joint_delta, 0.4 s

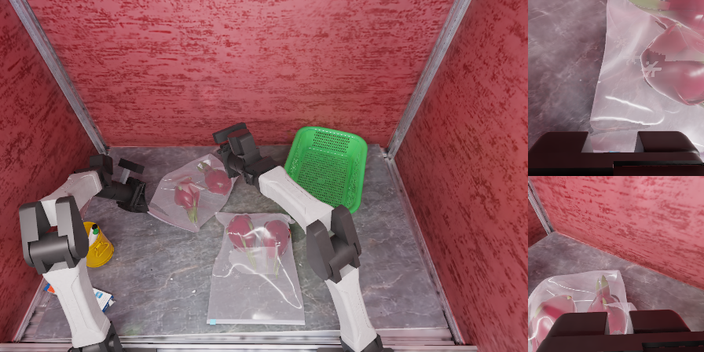R joints 34 126 114 -18 1 1, 511 40 172, 73 47 -50, 54 -84 -1, 0. L joints 13 122 91 -42 32 35, 438 332 29, 36 -47 -81, -52 -82 25, 11. Camera -119 -61 886, 64 -1 -77, 0 -100 1

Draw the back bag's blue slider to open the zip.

R538632647488490489500 L495476468501498512489
